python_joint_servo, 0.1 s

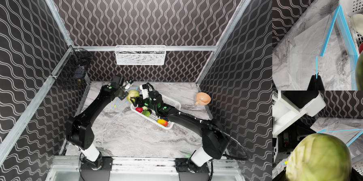R joints 43 95 67 9 -7 25, 366 60 250, 61 73 -32, 58 -68 -45, 84. L joints -21 97 89 -43 -5 28, 430 155 227, 61 -13 -78, -61 -71 -36, 1. Camera -97 38 884, 64 2 -77, 2 -100 -1
right.servo_j([0.749, 1.657, 1.168, 0.160, -0.123, 0.438])
right.gripper.move(0.084)
left.servo_j([-0.368, 1.689, 1.556, -0.759, -0.096, 0.490])
left.gripper.move(0.001)

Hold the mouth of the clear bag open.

right.servo_j([0.761, 1.753, 1.188, 0.189, -0.112, 0.445])
right.gripper.move(0.078)
left.servo_j([-0.368, 1.689, 1.556, -0.759, -0.096, 0.489])
left.gripper.move(0.000)
